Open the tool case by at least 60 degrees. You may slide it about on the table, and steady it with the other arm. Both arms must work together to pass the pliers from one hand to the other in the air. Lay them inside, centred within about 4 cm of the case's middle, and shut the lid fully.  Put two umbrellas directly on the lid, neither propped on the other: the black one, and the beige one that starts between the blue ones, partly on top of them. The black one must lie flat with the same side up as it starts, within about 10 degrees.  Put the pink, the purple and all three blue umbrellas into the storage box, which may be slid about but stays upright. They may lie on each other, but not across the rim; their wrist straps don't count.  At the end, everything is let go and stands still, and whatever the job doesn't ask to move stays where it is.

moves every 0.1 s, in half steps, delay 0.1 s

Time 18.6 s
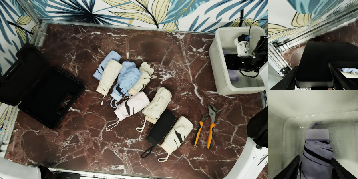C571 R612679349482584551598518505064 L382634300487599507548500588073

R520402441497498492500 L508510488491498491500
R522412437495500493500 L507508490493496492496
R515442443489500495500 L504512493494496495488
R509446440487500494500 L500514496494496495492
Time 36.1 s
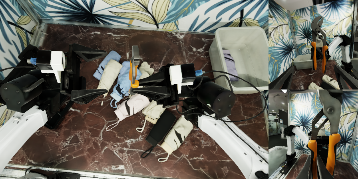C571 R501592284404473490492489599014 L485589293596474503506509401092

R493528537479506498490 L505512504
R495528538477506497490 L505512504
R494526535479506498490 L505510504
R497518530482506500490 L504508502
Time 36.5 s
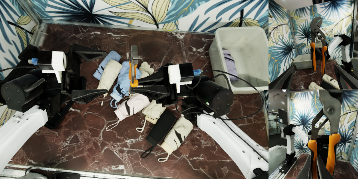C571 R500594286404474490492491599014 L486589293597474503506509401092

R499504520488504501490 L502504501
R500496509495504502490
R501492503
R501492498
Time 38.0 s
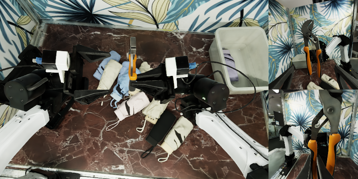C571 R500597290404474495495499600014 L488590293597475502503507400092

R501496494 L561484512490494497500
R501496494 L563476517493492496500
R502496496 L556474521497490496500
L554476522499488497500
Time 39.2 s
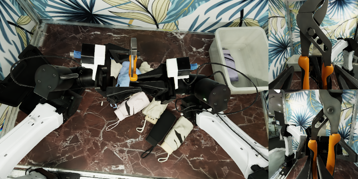C571 R500596289404474495495497600014 L505589294597476504503498400083

L498484504506496496460
L496486507504494495460
R496504498 L495488506504494497460
R496504498 L496488507504494497460
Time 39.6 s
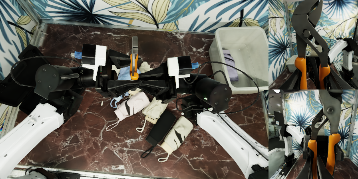C571 R501595290404474495496498600014 L506588293597476502502499400056

R496504498500498500514 L497488505504496497490
R496504498500498500511 L497490505502496496490
R496504498500498500509 L497490505502496496490
R494508495 L492492512500492496490
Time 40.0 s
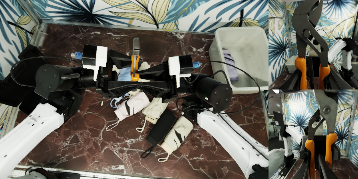C571 R501595290404473496497498600024 L507588293597476501501500400056

R495508496 L492492512500492496490
R495508496 L492494512500492496490
R495506496 L495494511500492496490
R495508496 L495494511500494496490
R495508496 L494494513499494497490
R495508497 L494496513499494497490
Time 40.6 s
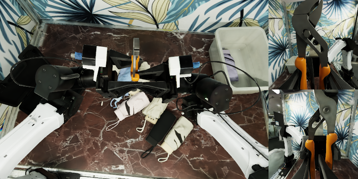C571 R501595290404473496496498600023 L507588292597476501501501400056

R510510498 L483496512499494497490
R525512499 L472496511499494497490
R540518504495508496500 L449498508498492499490
R556520512491516491500 L423498507498492499490
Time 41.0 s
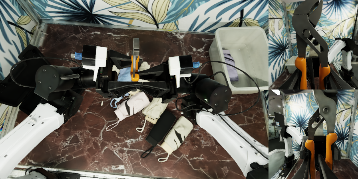C571 R501595290404472495495499600023 L506588292597476501501501400056

R562522519485528486500 L406512505492484507490
R572512526486542484500 L391512500492478512490
R576502535488552483540 L381514497494468517490
R586502551490562484540 L376524504493462523490
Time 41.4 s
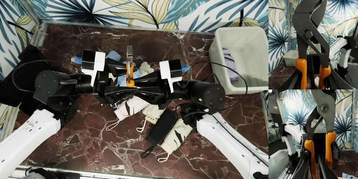C571 R498602287402480500497513599029 L503595290598481505502488401057

R588510566487570485540 L369544518489456528460
R545540562472566484533 L418574480478478531460
R498594555451556482525 L479600434465506534460
R491624563439556479510 L487608427461512534460
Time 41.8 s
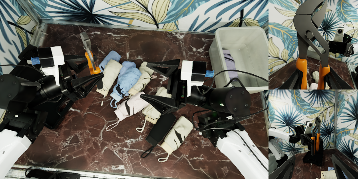C571 R508594290404480522521506598084 L480596300590489542541487410056

R500624563439560479500 L479600429463508531490
R508610557444562479500 L477592429464508527490
R511602550448562479500 L478588427465510525490
R514602549450560480500 L482584427464510523490
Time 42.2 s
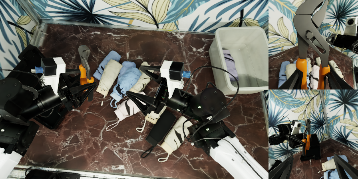C571 R501606295411494546543526587093 L471612299581516557559477422056

R516604548450560480500 L485580426464510518490
R519604547450560480500 L487576427465510516490
R517602546450562480500 L489572428466510515490
R516600548450562480500 L491568433465510512490
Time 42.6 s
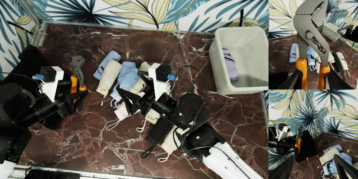C571 R498614297421507561559535573093 L462624296569536563572475436056

R519602547451562478500 L494566435467508508490
R523604545451560478500 L496564440468506506490
R526606542451560478500 L495556446468504506490
R526606537452560476500 L494550457467504504490
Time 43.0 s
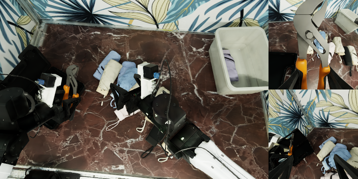C571 R493623302438525575576543548093 L451638293550559564586478453056

R528606534452560476500 L493544470468502502490
R528604529452560474500 L492538480468500502490
R531604527452560474500 L493526492470498501490
R535606524452560474500 L493512505473498500490
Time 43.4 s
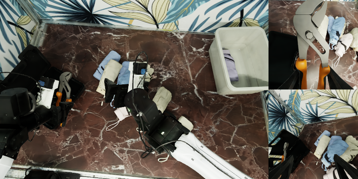C571 R489631306456541580586546523093 L440649291530576557594485471056

R539606519453560473500 L491508513474496498490
R542608514452558472500 L489512517473494500490
R544606510452558470500 L489516517471492499490
R547604505455556469500 L494518517472490498490
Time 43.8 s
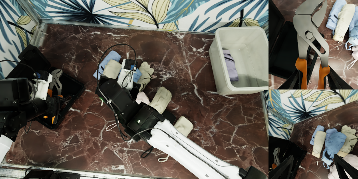C571 R484640310475557578590544496093 L429654296510587548599496486056

R555590498463544471500 L513510509479496488490
R559586493467542473500 L519508507483496485490
R561576494470540474500 L524508505484496483490
R551566501476538477500 L525508508484496483490
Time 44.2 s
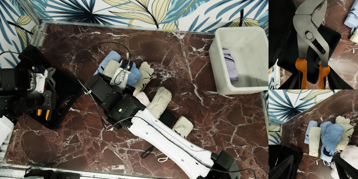C571 R483648311489568573589539477093 L421657299497592540600506495056

R554562495478530476500 L535508506486500480490
R555564492479528474500 L543506499489502477490
R554558495480528477500 L548504497491504473490
R549554500482528478500 L553502497494506472490
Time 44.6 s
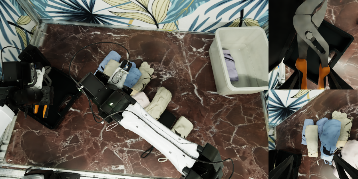C571 R482652312497573568586537464093 L416658301488593534599512502056

R551556496481526475500 L555504498493506470490
R555556493481524475500 L556504499494506471490
R555554493481524475500 L557504497495508469490
R556552494483524476500 L560502496495508469490
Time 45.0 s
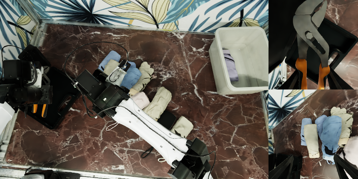C571 R480655313501576565582537455093 L414659302485594531599514504056

R556548494486520475500 L563500495495510469490
R560546492486516473500 L564500496496510467490
R560540492488512474500 L565502494496510467490
R556534494490510475500 L565502494496510467490
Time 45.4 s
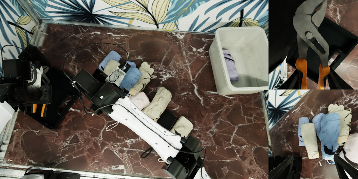C571 R480657313504578562579535450093 L414659302484594531599515505056

R555532496490510475500 L564502496498512468490
R554532495490510475500 L558502500499510470490
R551530496491508478500 L553502501500510473490
R544524497494506481500 L544502501500508478490
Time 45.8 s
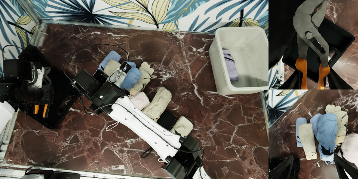C571 R482659313508579561580531448093 L417659301489595529599510504056

R533514496495504487500 L532502502501508480490
R524508496495504491500 L524502501501506485490
R513502497 L517502502501504489490
R504500497 L511500501501504494490
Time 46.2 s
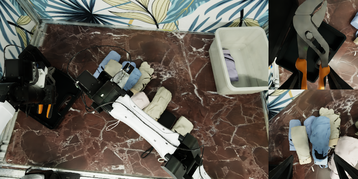C571 R487661313516579559580524446093 L420659301496595530600503502056

L504500500
R493498501
R493498501
R493498501
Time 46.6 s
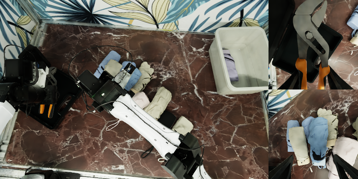C571 R488661312517580558580523445093 L422659301499595530600501501056

R493498501
R493498501
R494500499
R496502498
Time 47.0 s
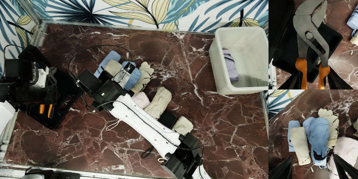C571 R487661313516580558580524445093 L422659301499595530600501501056

R497502496
R497502496
R500502500499496497500 L494506504
R502502501499494493500 L488512505
R507502508500488482495 L475526514500504500490
R512502512501482471495 L462542524500506500490
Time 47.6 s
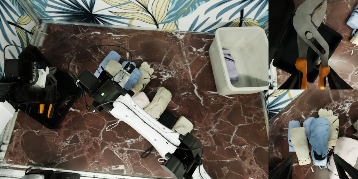C571 R487661313516579558580524445092 L421659301499595530600501500056

R518502518502478465500 L458556526498508499490
R522500518502476461500 L463562524500512500490
R521502512502482470500 L480562519501512498490
R517504511502488479500 L488562514504510497490
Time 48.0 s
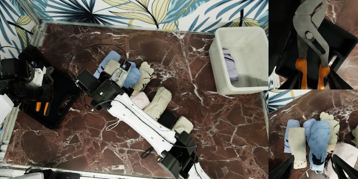C571 R488662314520577560587514452089 L415665304499596529600502498056

R513516509501492485500 L497560510504506497490
R513532506497496487500 L501562507
R511550505495496488500 L501558507
R510562507493498488500 L501556507
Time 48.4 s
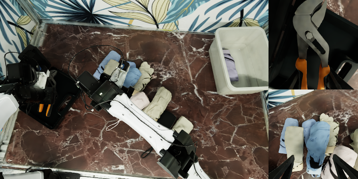C571 R489664315523576561590507456089 L413674305500596528600502495056

R510574507491498487500 L501544507
R511578505489500486500 L502534505
R510556507491500491500 L502520505
R509532509495500496500 L503514504
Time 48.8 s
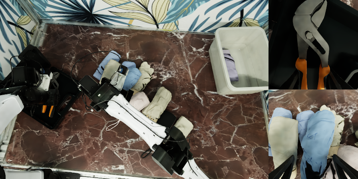C571 R489677314528578557590499457089 L413681306500596529600502494056

R509508509498500499494 L503512499500500496514
R507498508500500500494 L504512497499500497512
R507500508500500500491 L503500495497500496511
R507502508500500500493 L503488490
